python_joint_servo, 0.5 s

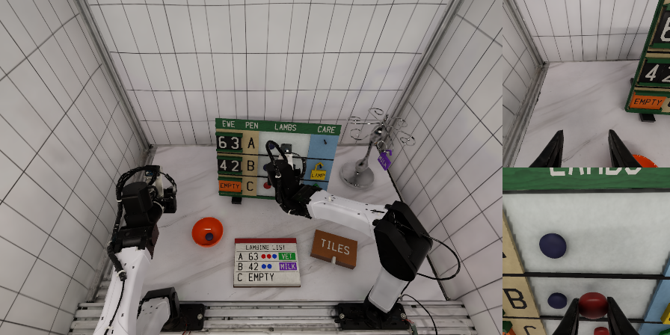R joints 45 101 71 4 46 19, 429 -52 227, 94 -7 -33, -7 -100 1, 27. L joints 8 49 39 -16 8 4, 316 327 243, 90 -1 -44, -1 -100 0, 44. Camera -142 57 885, 65 0 -76, 0 -100 -1
right.servo_j([0.779, 1.766, 1.233, 0.063, 0.797, 0.339])
right.gripper.move(0.027)
left.servo_j([0.146, 0.848, 0.687, -0.280, 0.142, 0.066])
left.gripper.move(0.044)

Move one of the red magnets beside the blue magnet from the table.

right.servo_j([0.696, 1.823, 1.463, -0.074, 0.748, 0.296])
right.gripper.move(0.020)
